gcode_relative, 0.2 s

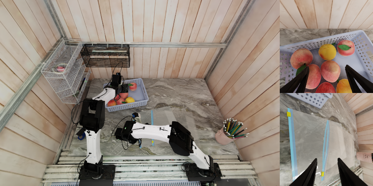R 229 14 105, 59 -46 -66, 4 -80 59, 50. L 566 203 116, 72 -8 -69, -5 -100 7, 89. Camera -117 72 882, 63 -2 -77, -2 -100 1

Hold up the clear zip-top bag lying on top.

T1 G91 G1 X10.0 Y-3.8 Z-8.2 A-1.7 B-0.8 C-0.5 S40.4
T2 G91 G1 X0.0 Y0.0 Z0.0 A0.0 B0.0 C0.0 S88.6
